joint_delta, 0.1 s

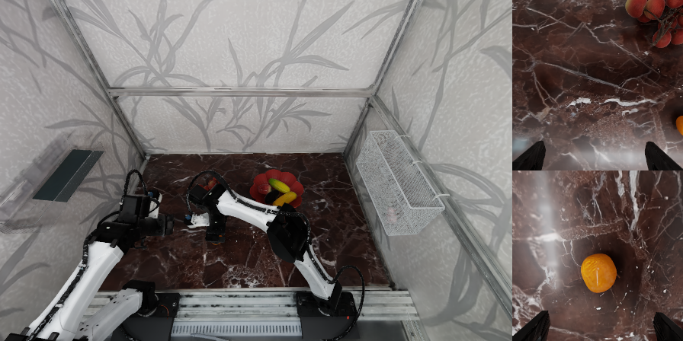R joints 58 127 112 -69 -4 -32, 237 87 98, 1 13 -99, 100 -1 0, 89. L joints -7 51 44 -50 -4 -6, 237 283 168, 56 0 -83, -1 -100 -1, 84. Camera -128 -59 888, 65 -1 -76, 0 -100 1

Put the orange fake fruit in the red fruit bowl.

R505523457563501504501 L500500500500500500501
